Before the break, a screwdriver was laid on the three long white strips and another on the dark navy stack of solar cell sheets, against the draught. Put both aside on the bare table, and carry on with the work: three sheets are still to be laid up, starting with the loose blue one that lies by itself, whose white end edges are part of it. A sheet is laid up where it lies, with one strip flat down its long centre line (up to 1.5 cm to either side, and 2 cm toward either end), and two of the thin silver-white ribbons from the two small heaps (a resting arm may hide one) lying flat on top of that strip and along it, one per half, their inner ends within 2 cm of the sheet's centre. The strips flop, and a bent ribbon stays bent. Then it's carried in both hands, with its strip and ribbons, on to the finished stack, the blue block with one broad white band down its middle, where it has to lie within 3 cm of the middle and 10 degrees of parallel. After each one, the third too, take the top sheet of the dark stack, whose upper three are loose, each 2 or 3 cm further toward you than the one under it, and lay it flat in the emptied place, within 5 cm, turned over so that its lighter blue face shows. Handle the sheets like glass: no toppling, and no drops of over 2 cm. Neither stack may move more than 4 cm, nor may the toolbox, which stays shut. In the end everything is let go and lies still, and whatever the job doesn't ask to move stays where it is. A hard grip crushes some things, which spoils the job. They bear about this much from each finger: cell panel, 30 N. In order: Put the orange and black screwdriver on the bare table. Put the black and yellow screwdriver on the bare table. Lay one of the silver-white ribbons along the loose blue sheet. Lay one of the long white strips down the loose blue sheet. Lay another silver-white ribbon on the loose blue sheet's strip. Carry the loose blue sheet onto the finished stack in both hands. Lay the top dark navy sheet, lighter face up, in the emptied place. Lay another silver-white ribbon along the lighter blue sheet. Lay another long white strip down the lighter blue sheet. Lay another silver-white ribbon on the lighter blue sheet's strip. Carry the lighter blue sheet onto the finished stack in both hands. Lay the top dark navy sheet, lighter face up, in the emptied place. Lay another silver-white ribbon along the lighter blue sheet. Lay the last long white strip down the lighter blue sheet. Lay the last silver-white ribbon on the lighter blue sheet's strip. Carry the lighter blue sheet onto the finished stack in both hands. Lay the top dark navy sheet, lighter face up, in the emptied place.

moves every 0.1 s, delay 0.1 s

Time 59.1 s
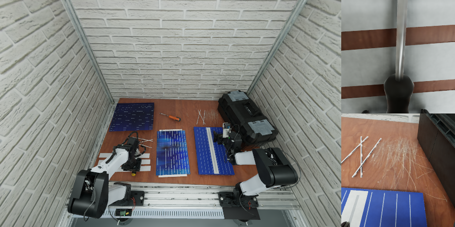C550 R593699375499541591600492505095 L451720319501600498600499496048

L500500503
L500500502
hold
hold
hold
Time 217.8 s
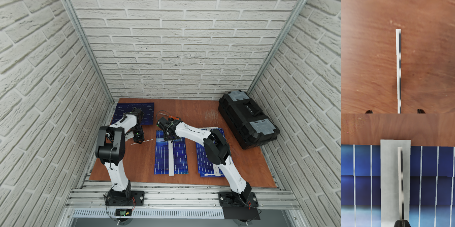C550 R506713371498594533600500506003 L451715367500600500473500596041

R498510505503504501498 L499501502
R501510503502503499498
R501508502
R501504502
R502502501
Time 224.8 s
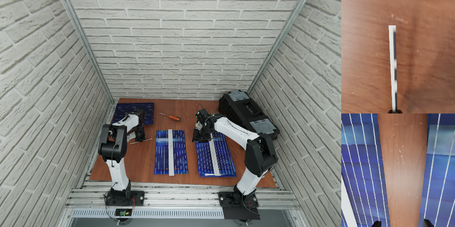C550 R546695353470595497595530500040 L453717367498600497471502596003

R500495493498497502500 L502485504503500499498
R500495494499498502500 L501490502
R500495495 L501496500
R500495495
R500496496
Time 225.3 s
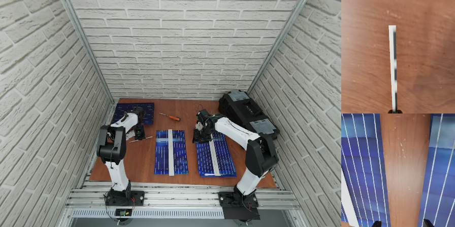C550 R546695352469595496595531501040 L453713368499600500471500596003

R501497498
R501499499
hold
hold
hold
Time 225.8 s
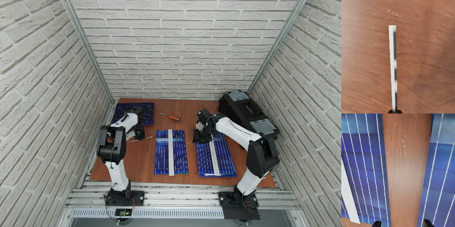C550 R546694351468595495595532501040 L453712368499600500471500596003

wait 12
L502500499500504500498
L505499497500508500498
L512497492500518500498
L518494486500527500498
L527492478500538500498
L532491471500545500498
L537492466500550500498
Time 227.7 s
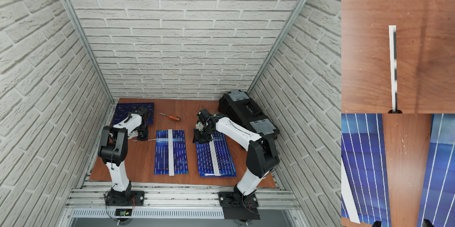C550 R546694351468595495595532501040 L463711364500600500503500600003

L539495463500552500498
L539497462499553500498
L540498463499553500498
L540498465500552500498
L539499464500552500498
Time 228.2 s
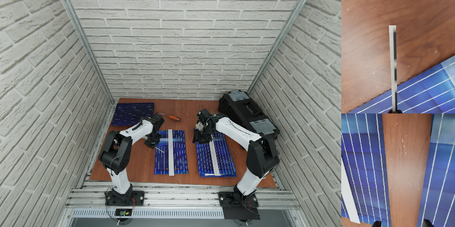C550 R546694351468595495595532501040 L484710349500600499568501573003

L538499464500552500498
L538498466500552500498
L536500468501547499498
L534503470501543499498
L527509477500532499498
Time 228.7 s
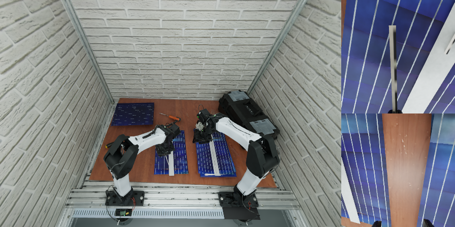C550 R546694351468595495595532501040 L500710336500600499597500526003

L522516483500524500498
L513522491500514500498
L507526495500508500498
L501523498500505500498
L500519498500503500498
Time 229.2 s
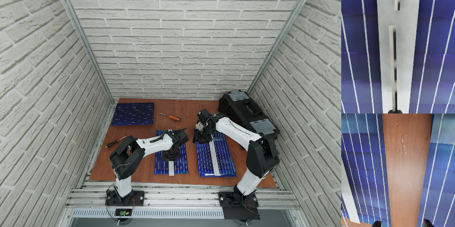C550 R546694351468595495595532501040 L507716331500600499600500507003

L500514499
L499511498
L498509498
L497508497
L496508497
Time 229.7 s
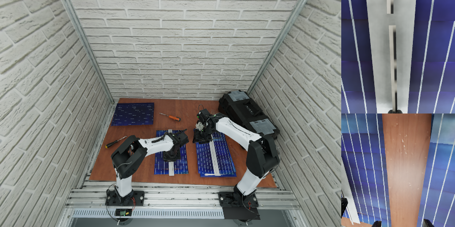C550 R546694351468595495595532501040 L508718332502600500600499507003

L496508497
L495508496
L496506497
L498503499
hold
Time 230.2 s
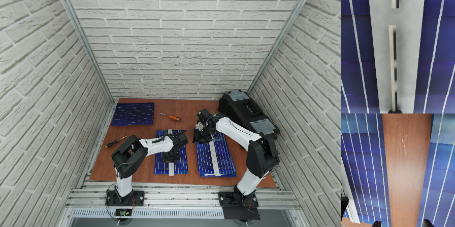C550 R546694351468595495595532501040 L506720331500600499600500506003

hold
hold
hold
hold
L499500499500500500514
L499500500500500500509
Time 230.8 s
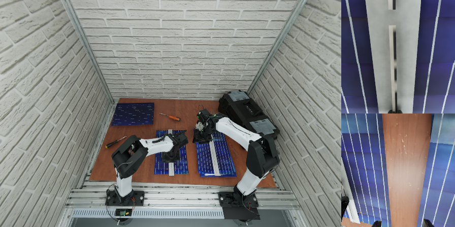C550 R546694351468595495595532501040 L507720331501600499600499505005

L500500500500500500506
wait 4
L500498500
L500497500
L500490501
L499482501
L491473509501500496500
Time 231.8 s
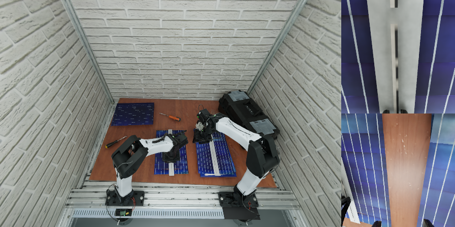C550 R546694351468595495595532501040 L506720330500600498600500505012

L484465517501500491500
L467464531502500483500
L454468540502500477500
R497502500 L449482539501503475500
R494504500 L455492537502506474500
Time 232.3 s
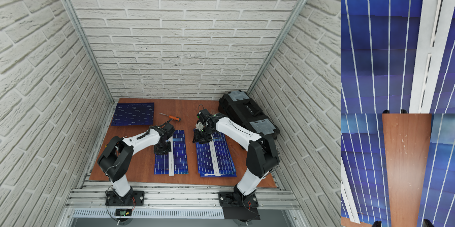C550 R546694351468595495595532501040 L490710343517599499598483513012

R482511500 L474501526503509478500
R471519499 L488505519504509482500
R461530499 L501507510504509488500
R458536501 L506509505503507492500
R466535503 L505505503503504495500
